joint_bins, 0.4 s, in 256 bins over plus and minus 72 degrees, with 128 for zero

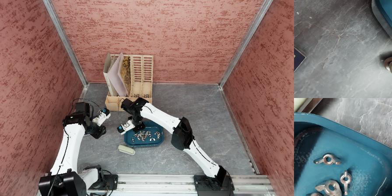R joints 55 146 143 -82 -10 -65, 268 124 79, -10 16 -98, 86 51 -1, 16. L joints 10 64 55 -65 15 42, 227 299 159, 31 -21 -93, -56 -83 0, 31. Camera -135 51 896, 63 0 -78, 1 -100 0

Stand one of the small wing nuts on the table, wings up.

129 128 114 142 128 129 47 128 128 128 128 128 128 87
